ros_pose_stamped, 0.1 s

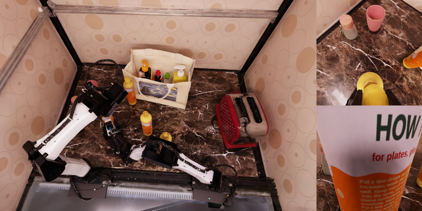R 276 249 82, 89 46 -1, 46 -89 -2, 46. L 274 242 265, 50 42 -76, 66 -75 2, 30. Camera -119 -42 977, 50 3 -87, 6 -100 0
right_pose: {position: {x: 0.2765, y: 0.2487, z: 0.0823}, orientation: {x: -0.691, y: -0.163, z: -0.683, w: 0.172}}
right_gripper: {position: 0.0463}
left_pose: {position: {x: 0.2741, y: 0.2422, z: 0.2649}, orientation: {x: -0.876, y: -0.335, z: -0.329, w: 0.112}}
left_gripper: {position: 0.0303}

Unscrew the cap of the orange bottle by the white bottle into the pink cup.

right_pose: {position: {x: 0.2764, y: 0.2488, z: 0.0822}, orientation: {x: -0.690, y: -0.164, z: -0.684, w: 0.171}}
right_gripper: {position: 0.0002}
left_pose: {position: {x: 0.2773, y: 0.2492, z: 0.2695}, orientation: {x: -0.864, y: -0.339, z: -0.347, w: 0.135}}
left_gripper: {position: 0.0000}
